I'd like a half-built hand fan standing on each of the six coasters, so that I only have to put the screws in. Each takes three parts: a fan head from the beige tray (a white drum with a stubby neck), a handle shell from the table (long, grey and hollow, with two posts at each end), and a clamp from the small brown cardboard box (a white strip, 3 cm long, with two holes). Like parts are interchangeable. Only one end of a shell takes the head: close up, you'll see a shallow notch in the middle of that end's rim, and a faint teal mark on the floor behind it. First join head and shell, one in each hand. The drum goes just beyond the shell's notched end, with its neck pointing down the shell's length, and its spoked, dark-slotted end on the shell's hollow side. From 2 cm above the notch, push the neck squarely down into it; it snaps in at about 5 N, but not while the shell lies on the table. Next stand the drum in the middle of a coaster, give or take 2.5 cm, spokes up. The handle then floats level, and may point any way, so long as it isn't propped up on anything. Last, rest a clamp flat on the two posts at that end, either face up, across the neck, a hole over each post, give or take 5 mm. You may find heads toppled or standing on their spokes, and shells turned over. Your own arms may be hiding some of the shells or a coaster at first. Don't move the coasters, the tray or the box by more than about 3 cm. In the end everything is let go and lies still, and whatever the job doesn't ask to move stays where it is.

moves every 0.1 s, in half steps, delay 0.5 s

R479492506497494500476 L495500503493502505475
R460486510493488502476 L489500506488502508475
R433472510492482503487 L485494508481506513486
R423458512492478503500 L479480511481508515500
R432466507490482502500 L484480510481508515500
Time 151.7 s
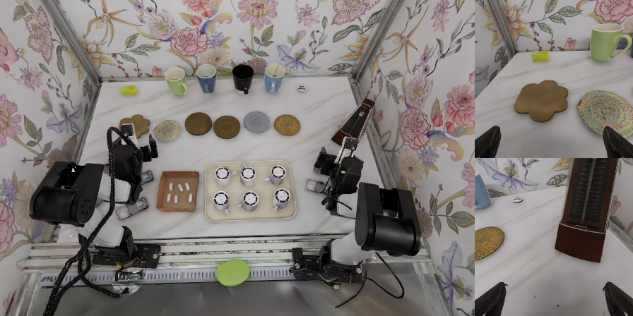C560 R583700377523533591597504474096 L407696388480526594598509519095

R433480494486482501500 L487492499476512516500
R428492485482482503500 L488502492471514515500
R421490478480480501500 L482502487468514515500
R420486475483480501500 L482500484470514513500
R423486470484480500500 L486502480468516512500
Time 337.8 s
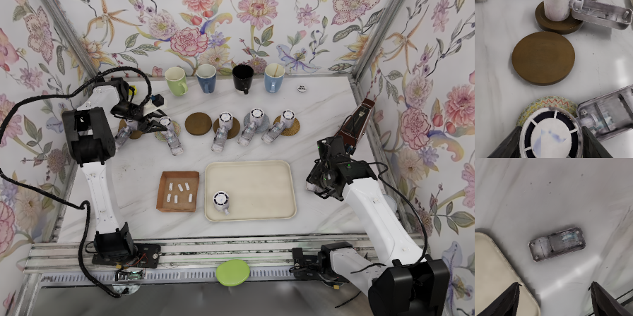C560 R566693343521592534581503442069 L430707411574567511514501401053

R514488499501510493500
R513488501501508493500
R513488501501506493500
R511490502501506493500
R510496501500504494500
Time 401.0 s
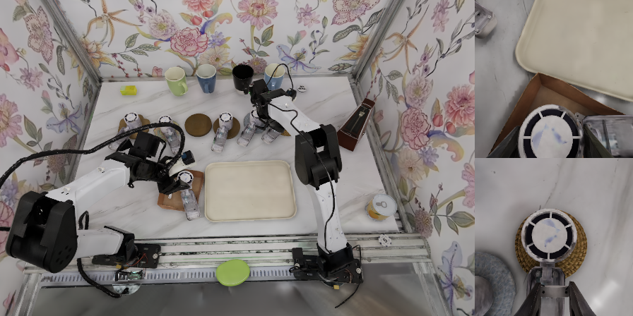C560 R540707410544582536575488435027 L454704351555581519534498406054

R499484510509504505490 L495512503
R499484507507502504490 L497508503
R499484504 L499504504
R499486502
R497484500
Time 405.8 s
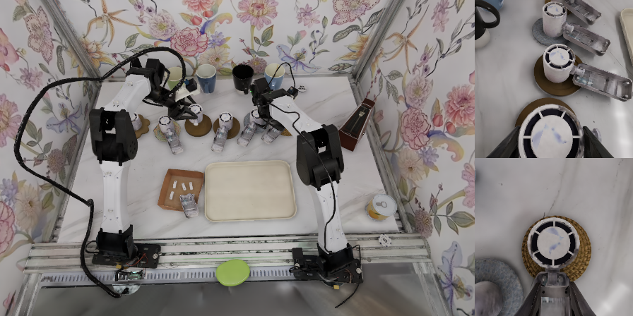C560 R540705412542581540574495433028 L459697417574567505512495401054

L511504491499504483490
L509508487498504485490
L509508487496504486490
L508504488498504485490
L509498489498504485490
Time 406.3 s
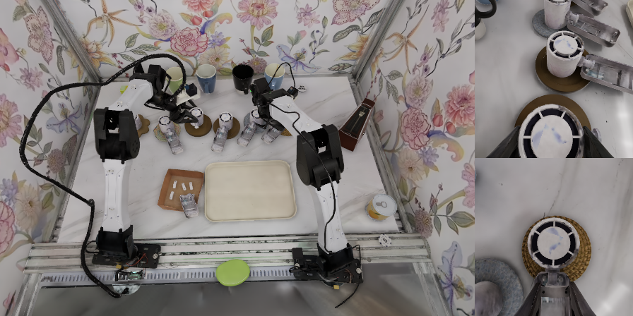C560 R540705412542581540574495433028 L459703419576565505510496401054

L508498488496504486490
L506498487496504489490
L506498487495504490490
L508498485494504489490
L508498485494504489490
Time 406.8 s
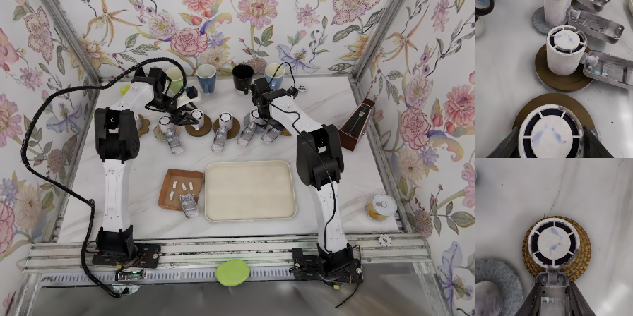C560 R540705412542581540574495433027 L459706419577564506510497401054

L508498485494504489490
L505498488494502492490
L502498491497502495490
L500496494
hold
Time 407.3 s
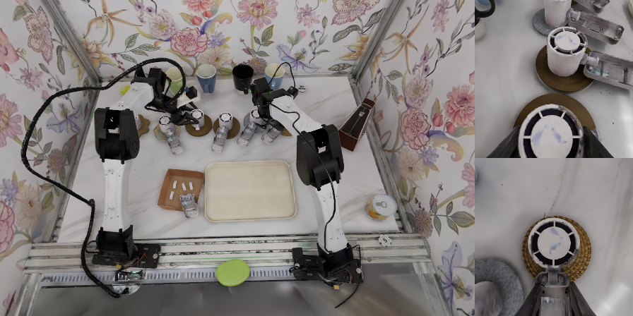C560 R540705412542581540574495433027 L460706419578563506509497400054

hold
hold
hold
hold
hold
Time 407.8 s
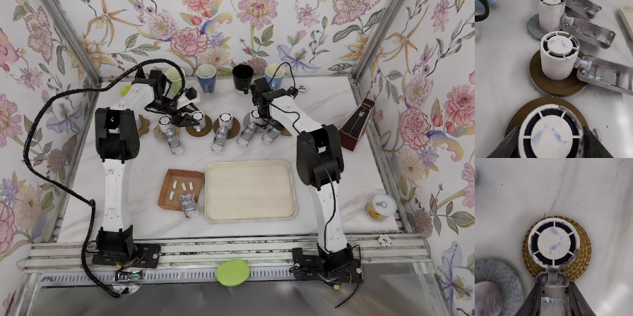C560 R540705412542581540574495433028 L460706417580560503508495400054

R499508502
R500514503
R500518503500502500490
R499524504
R500530506
R502528504500504500490
R502524504
R502518501
R500514503
R500512503
R502512501
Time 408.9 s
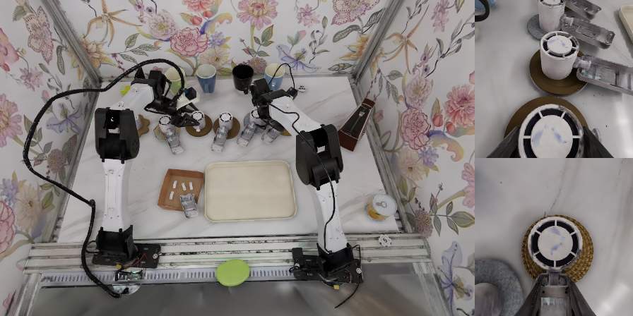C560 R540707413542581540574494433027 L460706417580560503508495400054

R500510503
R502510501
R503508500
R501506498
R501502498
R503504497
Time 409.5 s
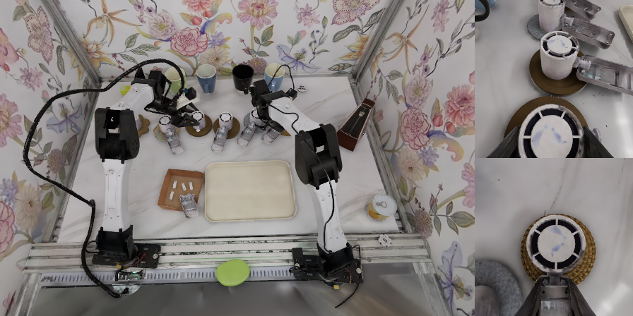C560 R540708413542581540574494433028 L460706417580560503508495400054

R503504497
R503502497
R503504497
R503504497
R503502497
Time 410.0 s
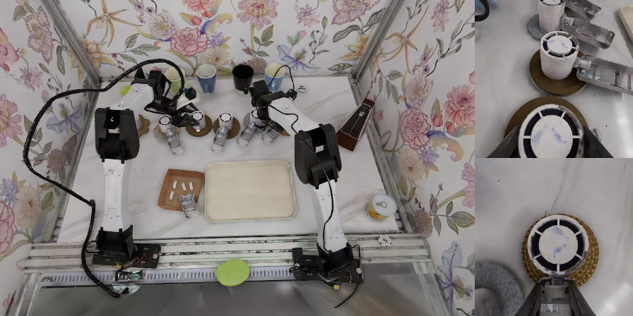C560 R540709413542581540573495432027 L460706417580560503508495400054

hold
hold
hold
R501500498498500499514
R501500498498500499513
R501500498498500499512
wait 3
R502496501
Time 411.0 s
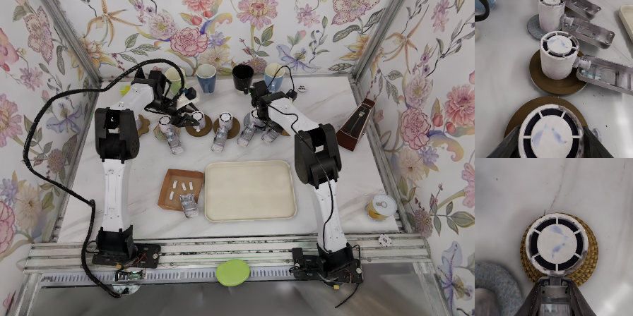C560 R540710413542581540573495432033 L460706417580560503508495400054

R500496503
R500496503
R499494504
R499492504
R499494504
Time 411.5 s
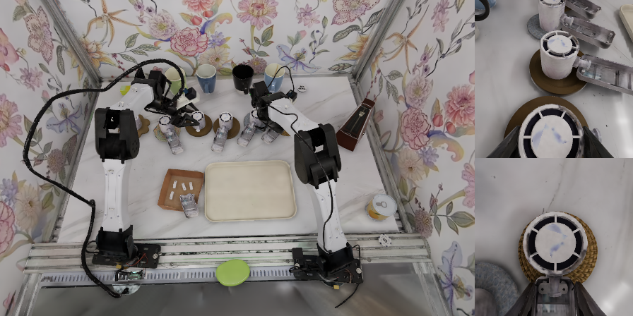C560 R540710413543582539573494432039 L460706417580560503508495400054

R500496503
hold
hold
hold
hold
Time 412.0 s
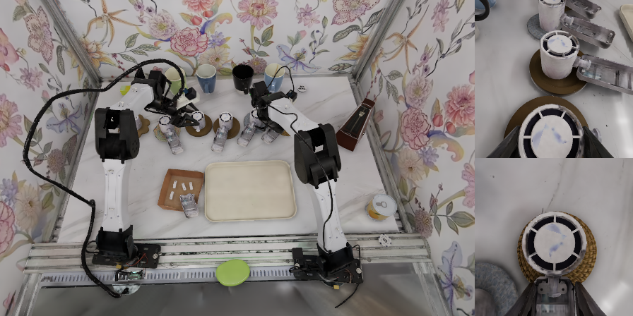C560 R540710413543582538573494432039 L460706417580560503508495400054

R499496502
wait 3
R496476499502500501527
R493452499502500501526
R474428488502496504514
R454414473499492504500
R433432455498486506500
R414442443496480510500
R404452440497476513500
R430468452495482512500
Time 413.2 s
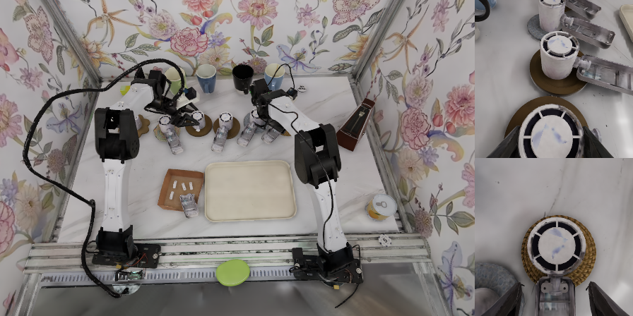C560 R540706414543581540573495432065 L460706417580560503508495400054

R436482449494482510500
R431490445492480512500
R419490437491476513500
R430482449495480514500
R424478447497478516500
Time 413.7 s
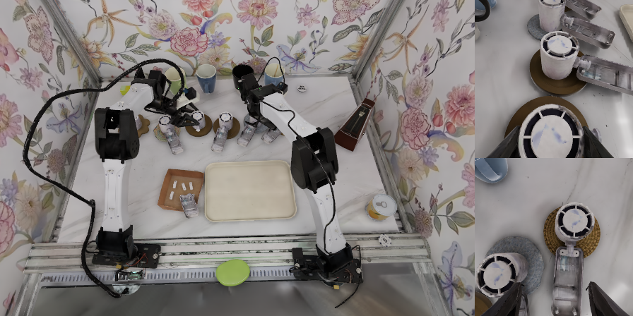C560 R528697409538582544579496439065 L460706417580560503508495400054

R428480442497476516500
R418480436495474517500
R434480450497478516500
R427480447497476516500
R431482439494476516500
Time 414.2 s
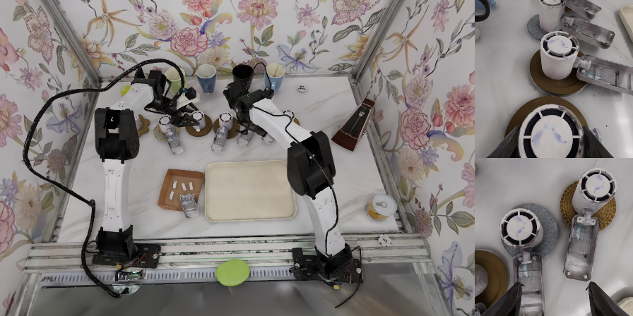C560 R517697401531584544585496448065 L460706417580560503508495400054

R423484427494472516500
R437482442495478514500
R435480438495476514500
R435482435494474516500
R431484421491472516500
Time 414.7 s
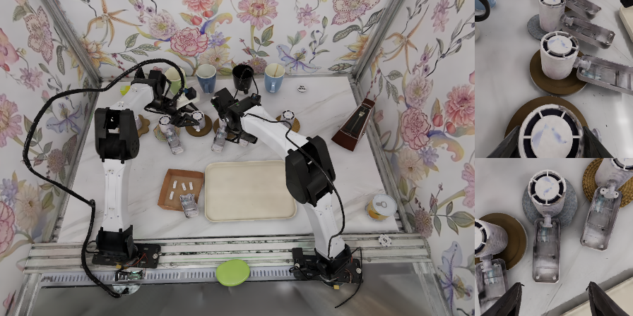C560 R506696393522587545591499458065 L460706417580560503508495400054

R445482436494476516500
R440482432494474516500
R441484427494474516500
R436484415492470515500
R447484430494476513500
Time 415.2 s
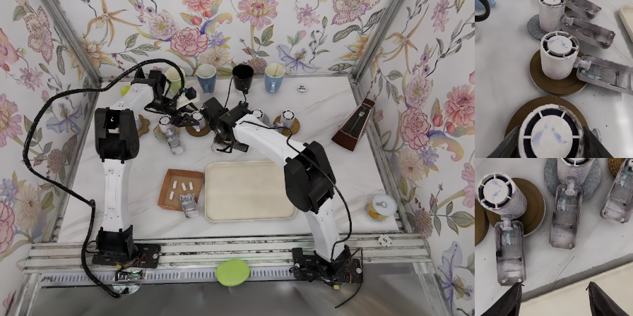C560 R495696383513589544595501469065 L460706417580560503508495400054

R448482425492474515500
R451484422492474515500
R449486407490472515500
R457484425492476515500
R455484421492474515500
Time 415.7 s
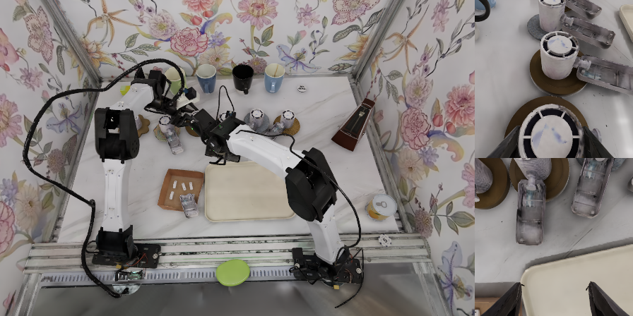C560 R486696372504590543598504482065 L460706417580560503508495400054

R458486418490474515500
R457486404490470515500
R462486422491476513500
R465486416491474513500
R467486413490472515500
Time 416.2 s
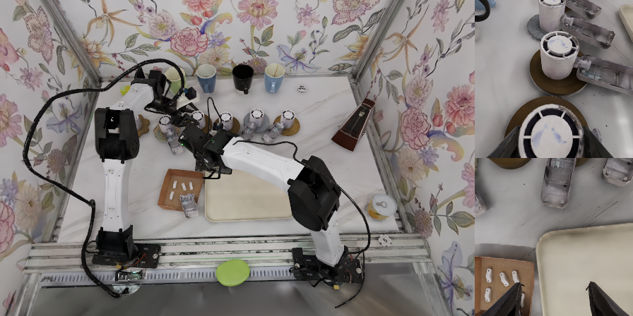C560 R478695359495592540600508495065 L460706417580560503508495400054

R468488397488468514500
R472484417489474512500
R470484415490474515500
R478490416488474514500
R483492413488474514500
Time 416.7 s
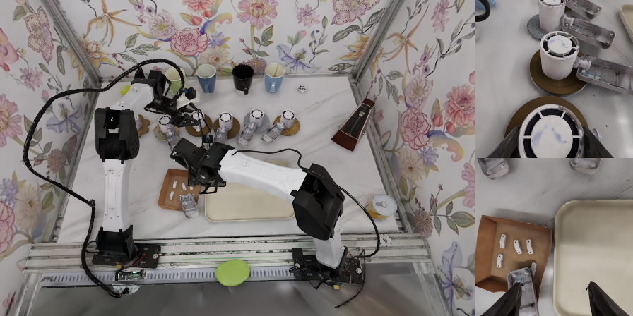C560 R472695347487593535599511507065 L460706417580560503508495400054

R480490416489474512500
R482488436491480511500
R483498456491484511500
R485508468492488509500
R485514471492488509500
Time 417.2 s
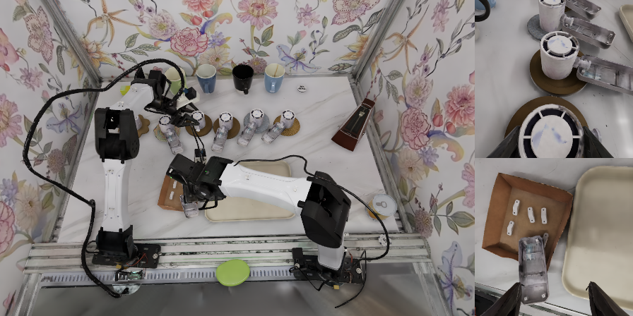C560 R468695333480594529597514520065 L460706417580560503508495400054

R485516471493490508500
R485516471493490508500
R484518470495490506500
R485522471493488505500
R485524471493490505500
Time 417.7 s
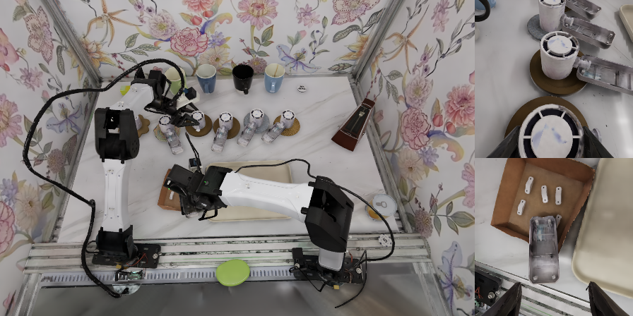C560 R466695327476594525595517526065 L460706417580560503508495400054

R490522472492490503500
R493522472493490502500
R494520473492490501500
R494518473492492501500
R496518475492492501500
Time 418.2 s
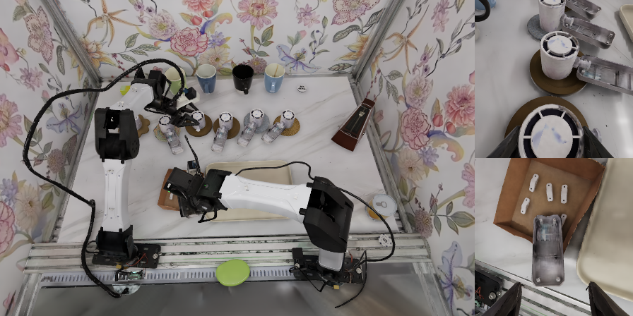C560 R464697326473593525594519528065 L460706417580560503508495400053

R496518475492492501500
R496516478493492499500
R498510485494494500500
R498504493
hold
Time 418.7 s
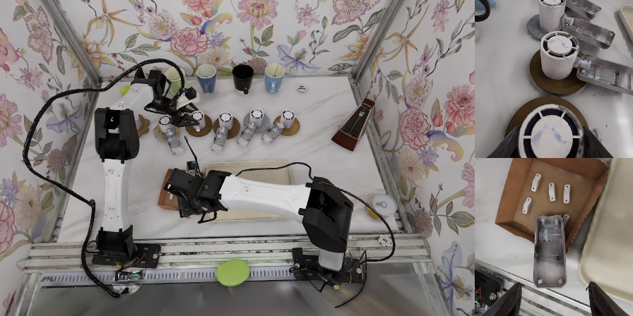C560 R464697325472593525594520529065 L460706417580560503508495400053

hold
R500496503
R500496503
R500496503
R500496503
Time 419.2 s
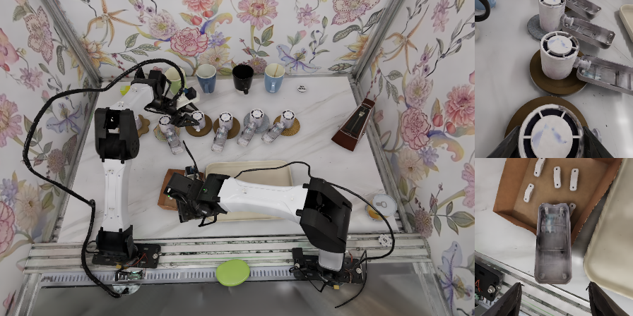C560 R463700322472594520593521531065 L460706417580560503508495400053

R500496503
R500496503
R502496501
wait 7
R495510506498502499500
R488518511494502498500
R488522511493502496500
R484528510493502496500
R488530508494502498500
R489528506494502498500
R486526507
R486524507
R485524508
R484522510
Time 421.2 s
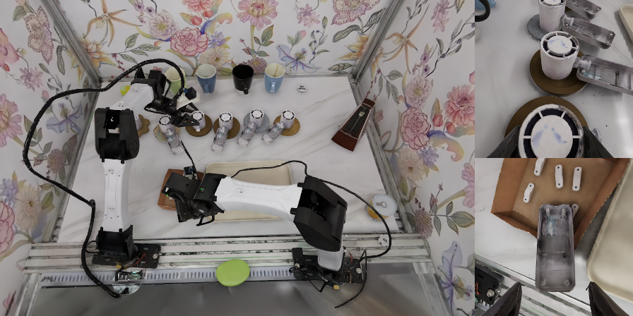C560 R462702323473594519593521531065 L460706417580560503508495400053

R485522508
R489520506
R490516505
R492514506
R493514505
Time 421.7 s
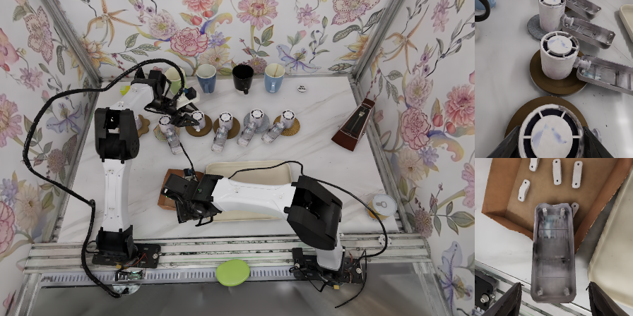C560 R461705323474595518593520531065 L460706417580560503508495400053

R493514505
R495512503
R493506502
R493498502
R495494503
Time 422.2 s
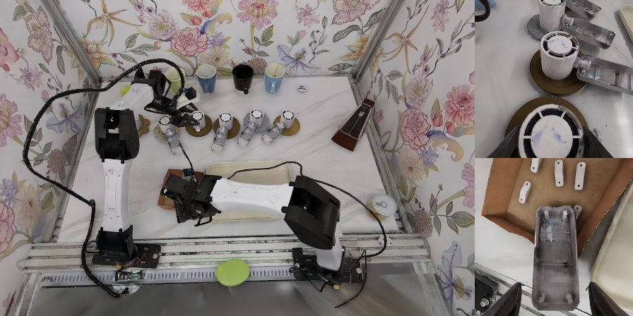C560 R461706323473595518593520531065 L460706417580560503508495400053

R496496502
hold
hold
hold
R501500498500500500460
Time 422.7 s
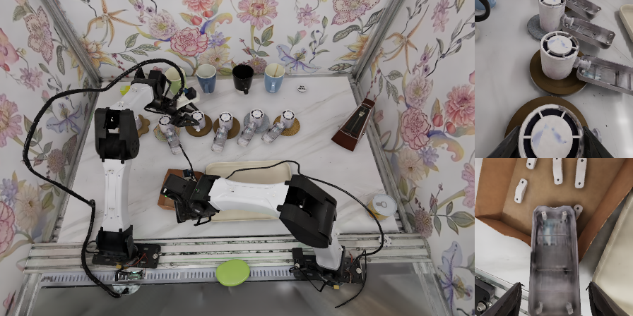C560 R460708324474595517593520530065 L460706417580560503508495400053

R503500500500500500460
R503500500500500500460
R501500498500500500460
R503500500500500500460
R503500500500500500460
hold
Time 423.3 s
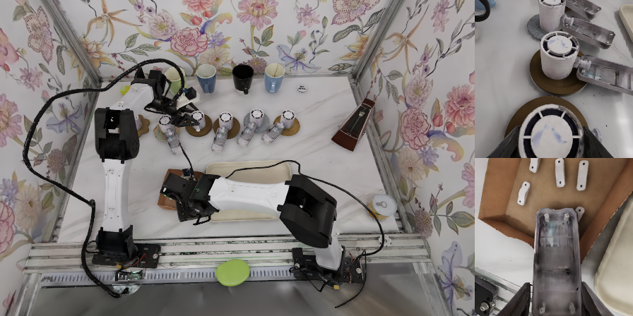C560 R460708324473595517593521530045 L460706417580560503508495400053

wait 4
R500478500
R497456500
R502418504
R503386508503498503490
R531396522509494502490
R560416534513488503490
R578438542517484502490
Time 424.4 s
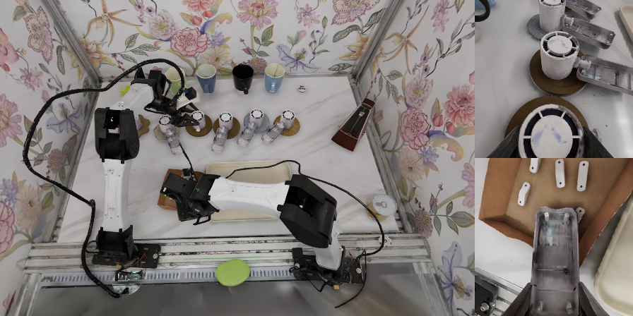C560 R460707324473595517593521530042 L460706417580560503508495400053

R586470544520482499490
R581490542523478499490
R575500542526476501490
R545492534523480504490
R540488533526480507490
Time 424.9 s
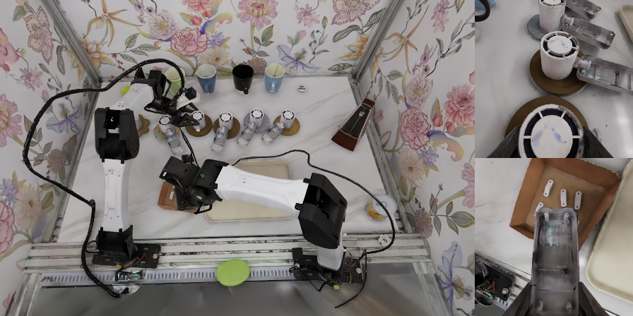C560 R462692329470593520592523531042 L460706417580560503508495400053

R542490534530480508490
R565498535533480505490
R546492532527486505490
R542490531529484504490
R545494531533482502490
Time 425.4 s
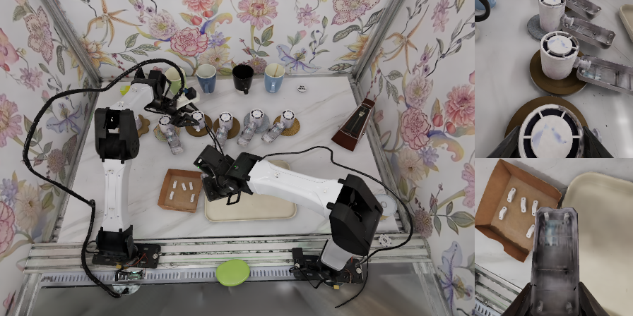C560 R479693337470592526590518540042 L460706417580560503508495400053

R567506530535482499490
R547498525530486499490
R541500526531486501490
R541508526533484499490
R561524522535486496490
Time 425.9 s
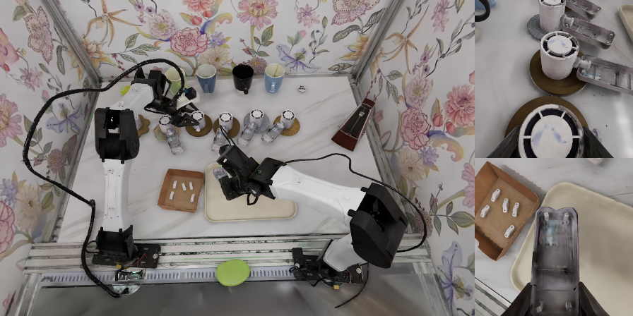C560 R491696341466588534586514549042 L460706417580560503508495400053

R541510520528488498490
R517514520526490501490
R499516523524490503490
R501528517520492502490
R504528517516496500490
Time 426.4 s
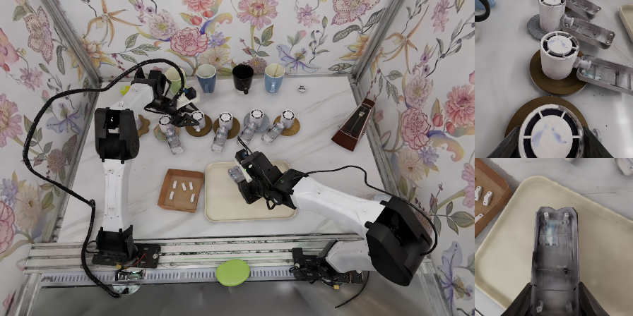C560 R505702343466584543583505556042 L460706417580560503508495400053

R500520521514498502490
R497514519514498502490
R495512514511498502490
R495510512510498501490
R495510512507498501490
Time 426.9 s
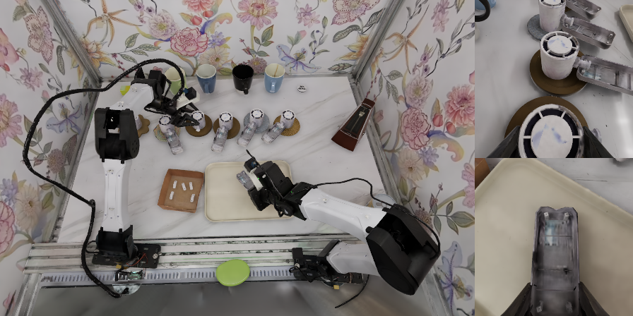C560 R511709343465581548580499560042 L460706417580560503508495400053

R496512510507500501490
R498514509507500501490
R499512507506500500490
R498504509506500500490
R496496510507500501490
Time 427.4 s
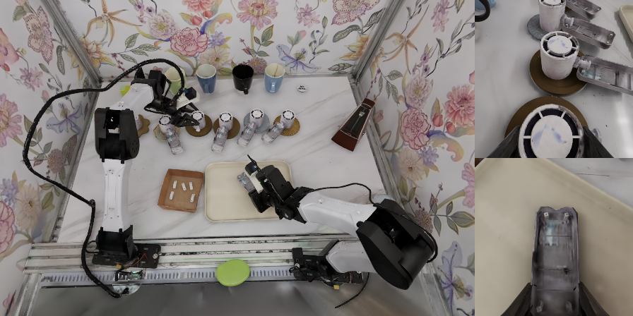C560 R511714344464579550580498560042 L460706417580560503508495400053

R498496509507500501490
R498496509506500500490
R499498507
R500498506
R499498504
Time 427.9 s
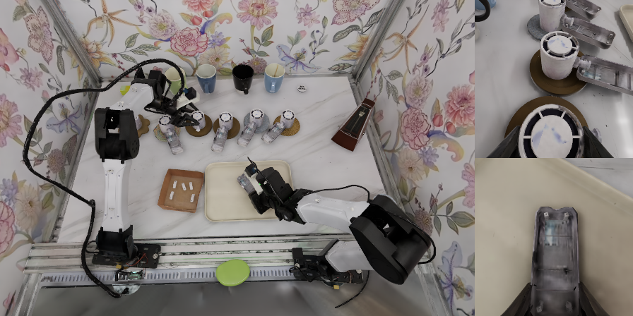C560 R511716344464579550580498560042 L460706417580560503508495400053

hold
hold
hold
hold
R498502499500498500528 L502494501
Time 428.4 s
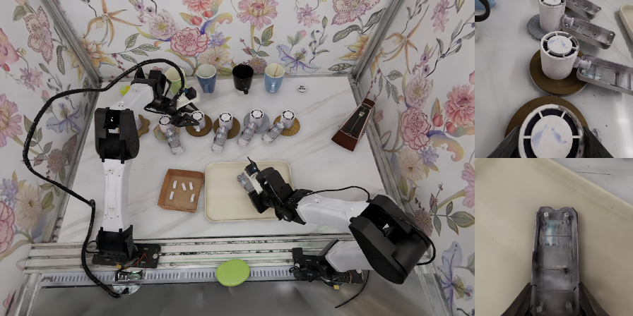C560 R511716345464578552580497560042 L460706417580560503508495400053

R498502499500498500528 L500486503
R498502499500500500526 L500476503
L500466506
R504480493 L500458506
R508460491 L502454504
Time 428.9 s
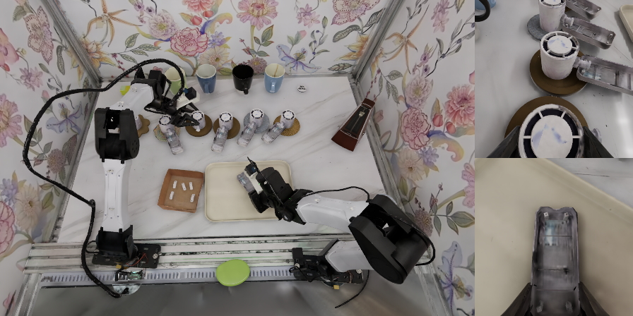C560 R511716345464577552580496560043 L460706417580560503508495400053

R497448503508500507500 L502450501
R484440521515500513500 L501448498
R471460536520500517500 L500452497
R466472542521500518500 L498458496
R465480543523500520500 L500464494
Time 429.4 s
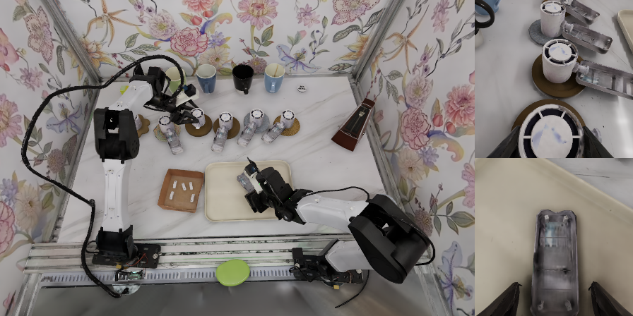C560 R511715345464577552580496560069 L460702418580560503508495400053

R471486539521500518500 L500470497
R478488531518500516500 L500472497
R481486528517500515500 L500472500
R483484528517500515500 L500474500
R486486525517502515500 L500470503
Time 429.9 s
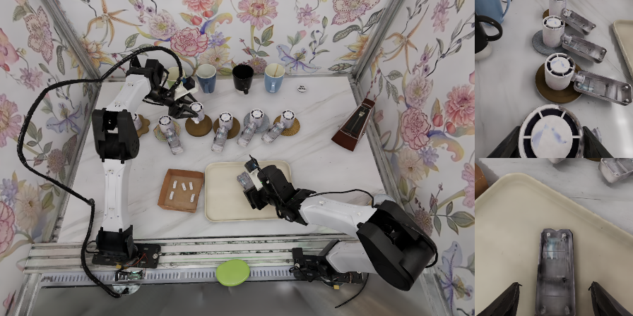C560 R509710348459571558580496560069 L460695418580560503508495400053

R487490523517502515500 L500470503
R487490521515500513500 L499476502
R490486518512500511500 L500486500
R492484515509500508500 L500490500
R496484510506500505500 L499492502
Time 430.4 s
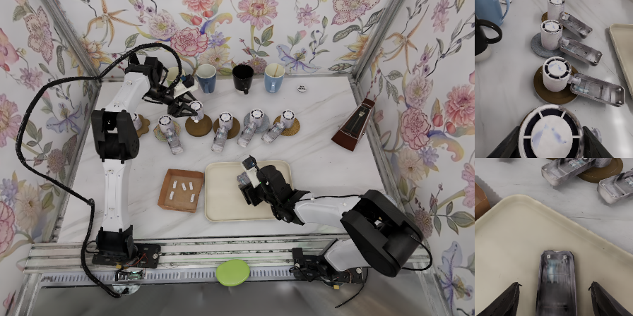C560 R505710353455562564580497560069 L460692418580560503508494400053

R498490506 L500494503
R499494504 L500494503
R499494504 L500494503
R499494504 L500496503
R499494504
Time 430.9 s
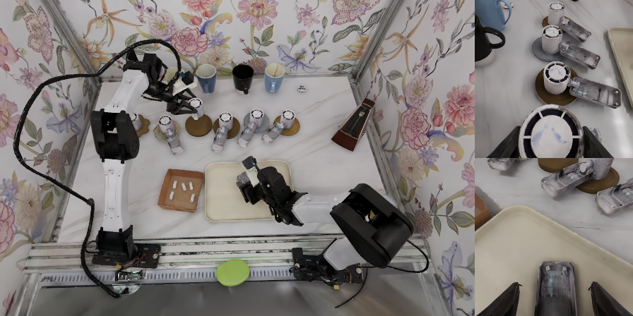C560 R503710355452556567580497560069 L460689418580560503508495400053

R499496502
R497496500
hold
hold
hold
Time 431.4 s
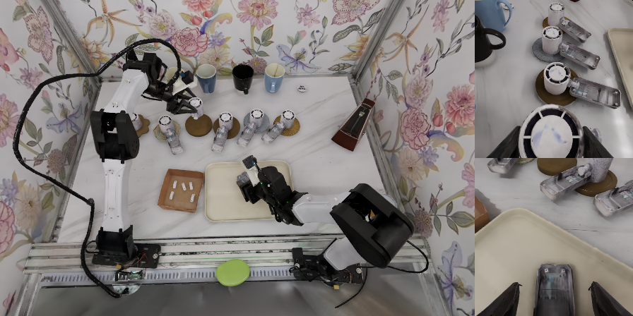C560 R503709356452556568580497559069 L460688418580560503508495400053

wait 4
R492510509502504501500
R485520514502506501500
R483524517502508501500
R485522517502508501500
R487512515503506503500
R490510515505506504500
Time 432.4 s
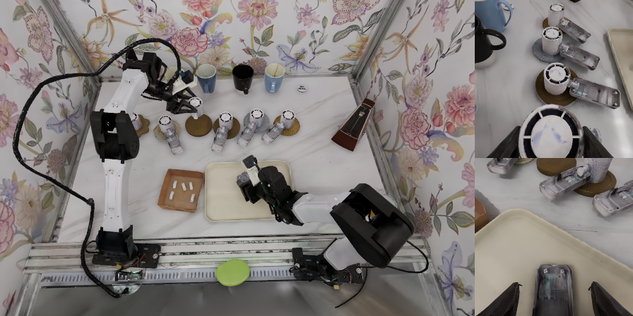C560 R503709356452555568581497559069 L460688418580560503508495400053

R491512513503506503500
R492510509
R492512506
R493512505
R496514505
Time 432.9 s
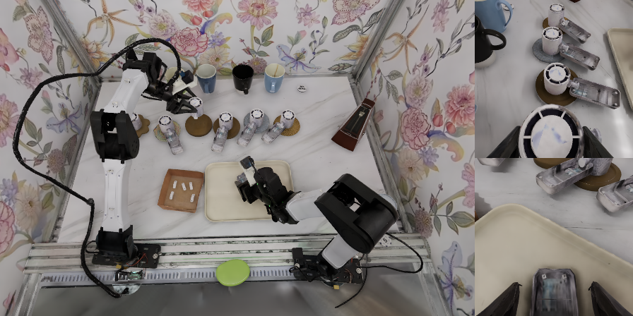C560 R502714358454556569582497558069 L460688418580560503508495400053

R497510503
R497506503
R499504502
R500508500
R500508500
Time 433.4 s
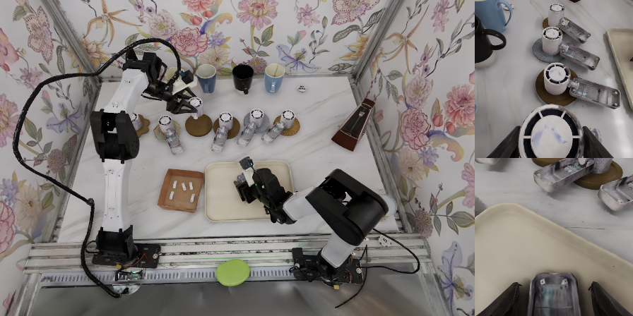C560 R501716359454555570582496557069 L460688418580560503508495400053

R500508500
R500508497
hold
hold
hold
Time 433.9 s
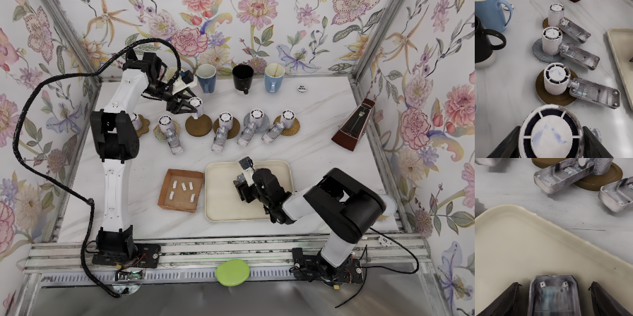C560 R501716360454554570582497557069 L460688418580560503508495400053

hold
hold
hold
hold
hold
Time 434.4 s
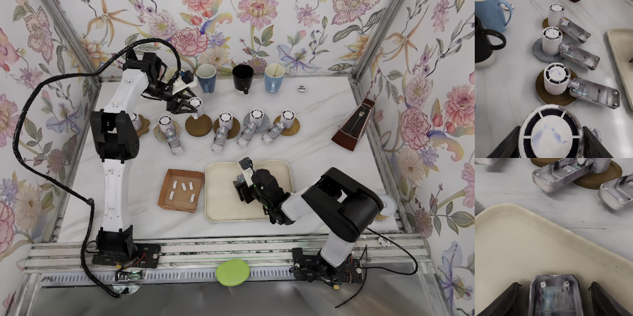C560 R501717359455554571583497556069 L460688418580560503508495400053

hold
R500502500498498499460 L503492497501496498490
R500502500498500499460 L508482494504492495490
R499480502498500499460 L513466485508488491490
R496456505498500499460 L519430482519486487490
R497428500501500498460 L521406479530486484490
R496402499504502498460 L524402476534486482490
R498408496505502497490 L527416478530488481490
R500418484508508485490 L526430470528490480490
